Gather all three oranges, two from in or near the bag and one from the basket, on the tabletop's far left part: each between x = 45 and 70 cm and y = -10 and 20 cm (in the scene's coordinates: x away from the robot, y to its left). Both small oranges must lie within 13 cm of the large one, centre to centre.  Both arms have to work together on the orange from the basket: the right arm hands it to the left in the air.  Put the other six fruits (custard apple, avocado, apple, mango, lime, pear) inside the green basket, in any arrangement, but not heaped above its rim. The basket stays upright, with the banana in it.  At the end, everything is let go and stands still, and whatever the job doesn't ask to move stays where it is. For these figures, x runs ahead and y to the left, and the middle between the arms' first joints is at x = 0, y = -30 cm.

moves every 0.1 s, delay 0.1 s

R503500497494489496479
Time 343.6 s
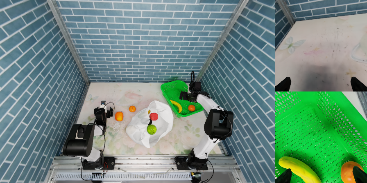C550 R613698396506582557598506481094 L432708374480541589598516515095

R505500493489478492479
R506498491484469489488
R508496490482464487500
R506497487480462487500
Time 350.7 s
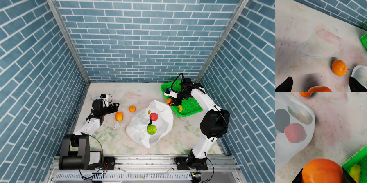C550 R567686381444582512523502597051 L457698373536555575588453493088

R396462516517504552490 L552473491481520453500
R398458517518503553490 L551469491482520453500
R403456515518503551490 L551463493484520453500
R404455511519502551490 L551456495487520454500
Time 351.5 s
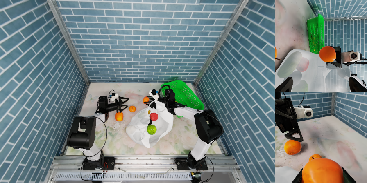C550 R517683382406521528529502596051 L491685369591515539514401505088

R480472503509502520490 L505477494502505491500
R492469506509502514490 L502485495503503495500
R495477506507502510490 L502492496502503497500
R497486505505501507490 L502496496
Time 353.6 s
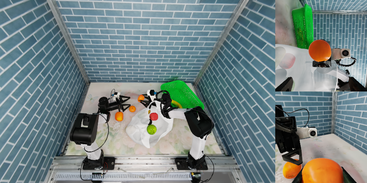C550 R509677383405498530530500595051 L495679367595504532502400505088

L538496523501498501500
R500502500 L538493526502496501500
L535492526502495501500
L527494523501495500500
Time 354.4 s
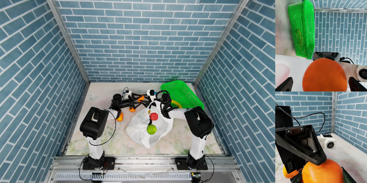C550 R509677383405499530530500595051 L515681374595506531505400506088

L500491507502498499500
L500491507502498499500
L500491506502499499500
L500492505
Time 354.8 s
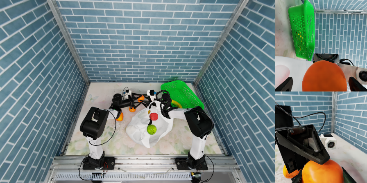C550 R509677383405499530530500595051 L515681375594506532505400506088

L500495503
L499498502
hold
hold
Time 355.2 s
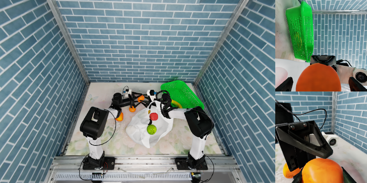C550 R509677383405499530530500595051 L515679376594505533504400505088

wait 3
L501501500500500500460
L502501500500500500460
L501500499500500500460
L500498499501500500460
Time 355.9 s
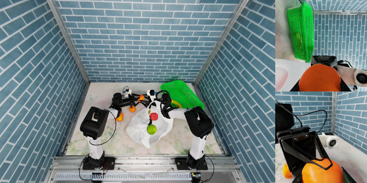C550 R509677383405499530530500595051 L515680376594506533504400506050

L500498499501500500460
L501498500501500500460
R501501500499500499536 L500498499501500500460
R501501499499500499536 L500498499
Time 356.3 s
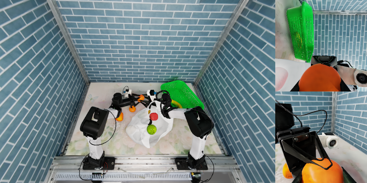C550 R509677383405499530530500595051 L515680376594506533504400506050

R502501499499500500530 L499498499
R502499499 L498498499
R516499494 L486499495
R529499489 L474499491
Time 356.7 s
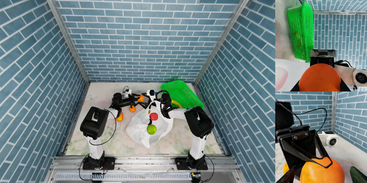C550 R509678383405500530530501595086 L515680376594506533504400506050

R541502471498499491500 L457502491504500509490
R547497457498497482500 L444502492507500518490
R534495438497494472500 L441502499511502529490
R519506426493492463500 L444510504511504537490
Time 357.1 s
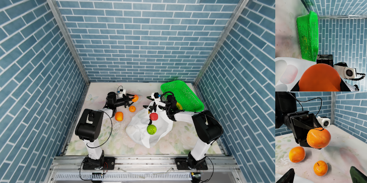C550 R520678376406511531531501595086 L501681378592514538514401504050

R506531418486492456500 L448521511509506541490
R500549416481494450500 L449534509506506544490
R502551418481496447500 L446542511504504546490
R509546420484498446500 L444549512502503547490
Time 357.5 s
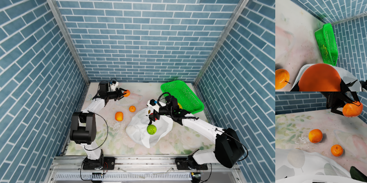C550 R519677356411540522522496597086 L485679387583536542544411488050

R512545430486499448500 L445552511501503547490
R514546440488500451500 L445549513502503547490
R514549462490503457500 L446549514504502546490
R514550478491504463500 L447550516506501546490
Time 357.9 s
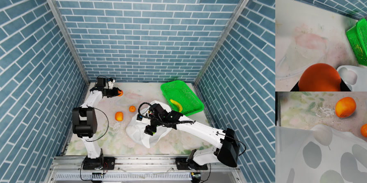C550 R514689329442581506510500599086 L465691396557568547581445482050

R516533492494506476500 L453557514507501546490
R514514498497505487500 L459560514508500546490
R511501499499504494500 L471561509507500535490
R507497499499503497500 L483559505504501524490
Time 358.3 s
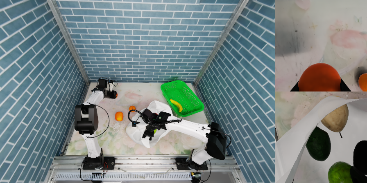C550 R517699326464593502512502599086 L450705401524582552597485480050

R505497499499503498500 L489546504503501514490
R505497498 L492534505504500508490
R504498498 L496520504504500504490
R502498498 L499511502503501502490
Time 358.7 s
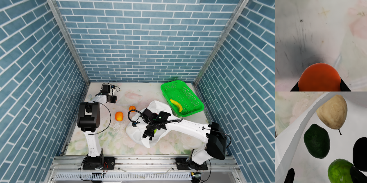C550 R518699326466594503514502599086 L446718402512584552598499479050

R501497499 L500508500
R500497500 L501508498
R499497500 L501509496
R499498500 L501510495
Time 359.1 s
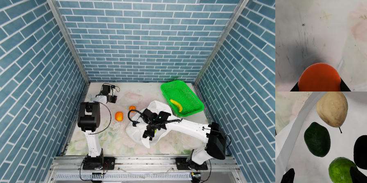C550 R519699325467594502515503599086 L446718404511582556598502479050

R499498500 L501510495
R499498500 L501508496
L501504498
hold
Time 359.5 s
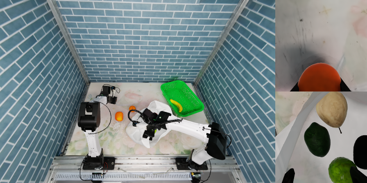C550 R519699325467594502515503599086 L446721402511583554598502478050

hold
hold
R492512499500493501500 L500499500500500500527
R484524498500486501500 L499498500500500500527
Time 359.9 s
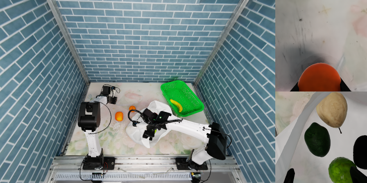C550 R519699325466594502515503599086 L446721402511583555598502478051

R477541497500482501500 L499498500500500500523
R474557495499479500500 L500497500
R479557495498484500500 L500497500
R484551494498489500500 L499497500
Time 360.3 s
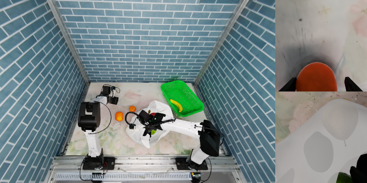C550 R512707326465594499502501600086 L446721402511583555597502478075

R490534496499494501500 L499497500
R494522496499496501500 L500497500
R499516495498497500500 L499497500
R503516495497497499500 L499497500
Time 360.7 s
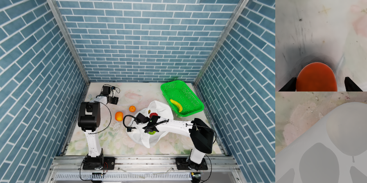C550 R508714326464593498497500600086 L446721402511583555597502478075

R505517494497497498500 L500497500
R505517493496497497500 L500498500
R505516494497498497500 L500497500
R503511496497499498500 L500497501
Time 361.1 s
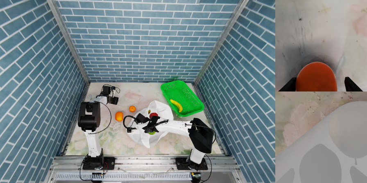C550 R508716326464593497495501600086 L446721402511583554597502478075

R503505498 L500497501
L500497502
L500497502
L500496502
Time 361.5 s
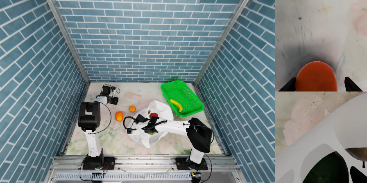C550 R508718325465594495494503600086 L446721402511584554597502478075

L500496502
L500497502
L500497501
L500498501
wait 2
R500500500500500500460 L500487494
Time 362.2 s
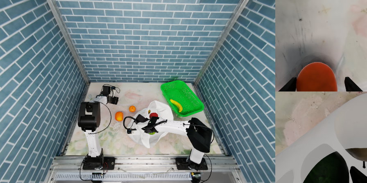C550 R508718324465594495494503600086 L446721402511583554597502478075

R499501500500500500460 L501476487
R500501500500500500460 L505465469498496500500
R500500500500500500460 L510459454496493500500
R500501500501500500460 L518470433489488500500
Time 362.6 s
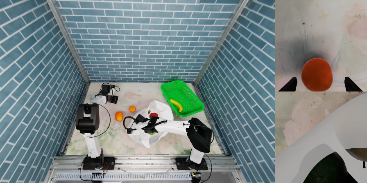C550 R508718324465594495494503600053 L447712399510582556598502479075

R499501500501500500460 L522483422484483500500
R502487501 L522499414479479501518
R505473502 L520507410477476502518
R510451502501502500490 L514512415478476502510
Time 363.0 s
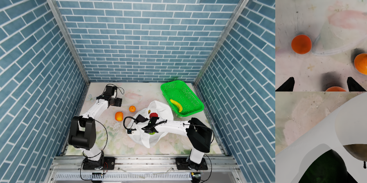C550 R509718324466594494494504600053 L457699378506586551599500488088

R512429503501504502490 L510512420479476503500
R521416515503508504490 L503513434482478503500
R532415523503512505490 L500514444484481504500
R548434534501514503490 L493515461488485504500
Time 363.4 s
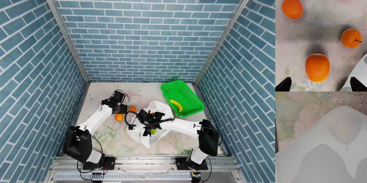C550 R512701327463593497498502600053 L466697357500592538600499504093

R556451541500514502490 L490515474491489505500
R559469548500513502490 L488514484493492505500
R557478550500511502490 L490513487494495504500
R553483552502509504490 L491513489495497504500
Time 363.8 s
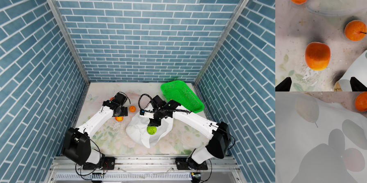C550 R531689343462592505518502598053 L466697351496594533599500513093

R550484553503508506490 L492512490495498504500
R547488555503507506490 L493511491496498504500
R546493557503507505490 L496507494497499503500
R545494558503507505490 L498505497
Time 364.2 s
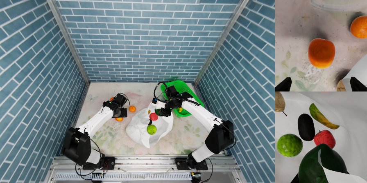C550 R551687361460591512533502594053 L464699349493595530599503515093

R546493558503507506490 L499503499
R546492559504508506490 L500502500
R547491559504508506490 L500502500
R546494558503509506490 L500502500
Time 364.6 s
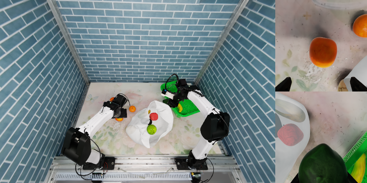C550 R569688381459589519546502589053 L464699348492595530599504516093

R546497557503509506490 L500502500
R545507555502509506490
R543515552502510505490
R535528544501508505490
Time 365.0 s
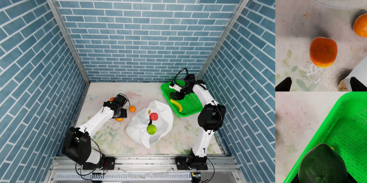C550 R586692400459587527557502582053 L464700348491595529599504516093

R527536537502507504490
R515536526503504504490
R508532520504502503490
R501524513505500503490
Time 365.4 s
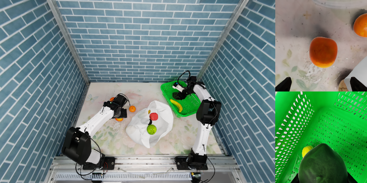C550 R596706409459587528563504578053 L464700348491595529599504516093

R499522509504500502490
R499513507503500502490
R499505507503500502490
R499500505
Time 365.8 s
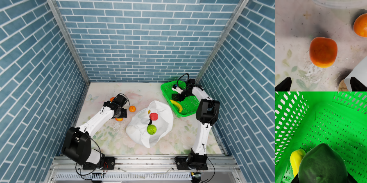C550 R597713411458586530563503578053 L464700348491595529599504516093

R499499503
hold
hold
hold
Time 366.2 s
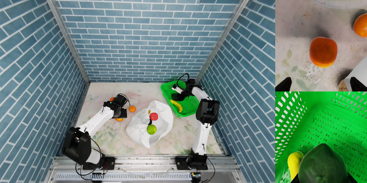C550 R596713412458585532563502578053 L464700348491595529599504516093

hold
hold
hold
R500501500499500500519 L501512507500505499500
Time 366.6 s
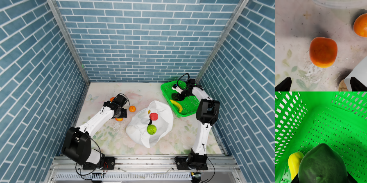C550 R596712412457584532563502578053 L464700348491595529599504516093

R501500500499500500519 L501524513500510499500
R501498500499500500516 L503539520501514498500
R501496500 L504545526502515497500
R501494500 L507538527505511497500
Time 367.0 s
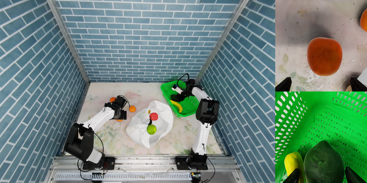C550 R596714412457585531563504578071 L462709350492596525600506508093

R500494501 L508528527506508496500
R500494501 L508511523507504496500
R500494502 L506501518507502496500
R500494502 L505496513506501497500
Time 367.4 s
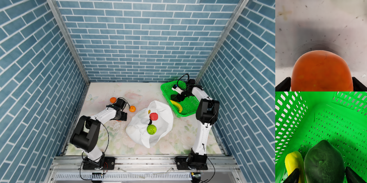C550 R596714412457585531563504578071 L463720354495596526600505500093

R500494502 L503496509504501497500
R500496501 L503497506503501497500
L502497505502500498500
L502498504
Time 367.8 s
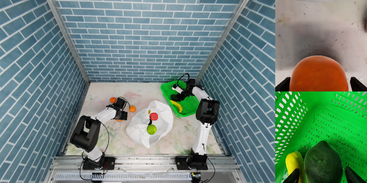C550 R596712412457585531563503578071 L464720356496596529600504499093

L501497503
L501498503
L500498502
L500498502
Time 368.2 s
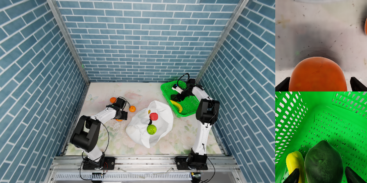C550 R596713412457585531563504578071 L464719357497595530600503499093

L500498502
L500498501
L501498501
L501498501
L501498501
L500498501
L500498501
L500498501
L501498501
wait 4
R502487499 L500500500500500500460
R504474497 L500501500500500500460
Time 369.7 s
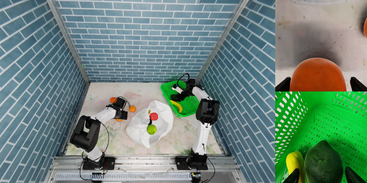C550 R596712412457585531563504578071 L464719357497595530600503500084

R505455492500502499500 L500500500500500500460
R505441486500503499500 L500500500500500500460
R492436470496510497500 L500500500500500500460
R479435457493517496500 L500501500500500500460
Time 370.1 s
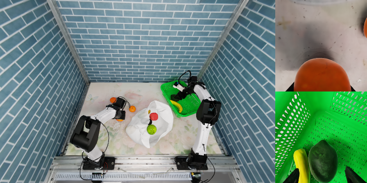C550 R597703411457585531564504577071 L464719357497595530600503500060

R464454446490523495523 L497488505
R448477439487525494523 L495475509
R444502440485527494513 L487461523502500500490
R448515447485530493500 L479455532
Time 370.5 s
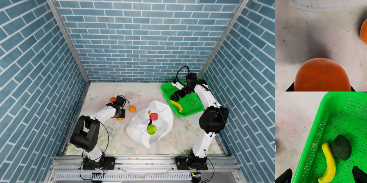C550 R584686394466588532575505566093 L464715360497595531600503501060

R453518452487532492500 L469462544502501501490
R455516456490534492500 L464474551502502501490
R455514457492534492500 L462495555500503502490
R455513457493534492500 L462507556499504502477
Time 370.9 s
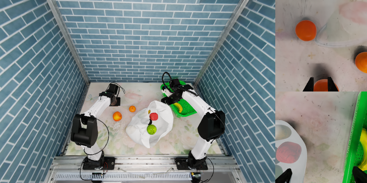C550 R564691375478595523588509547093 L454699378497592540600501505021

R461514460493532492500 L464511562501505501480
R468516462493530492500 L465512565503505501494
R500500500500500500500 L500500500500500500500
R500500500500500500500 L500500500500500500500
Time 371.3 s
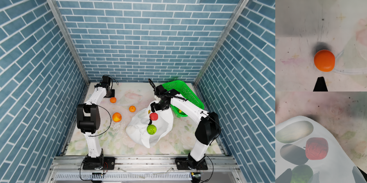C550 R548692362486597521596508528093 L442700397496591542600502506000

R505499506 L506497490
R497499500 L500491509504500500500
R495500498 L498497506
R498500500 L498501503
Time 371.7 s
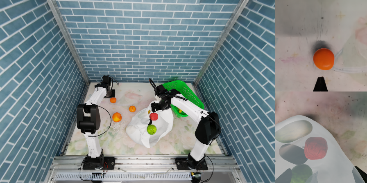C550 R548692362486597520596508528093 L443700396496591541600502506000

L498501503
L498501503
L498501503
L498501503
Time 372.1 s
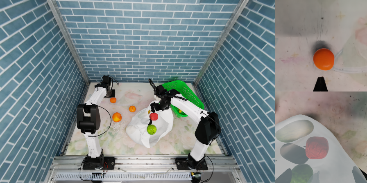C550 R548692362485597520596508528094 L443700396496591541600502506000

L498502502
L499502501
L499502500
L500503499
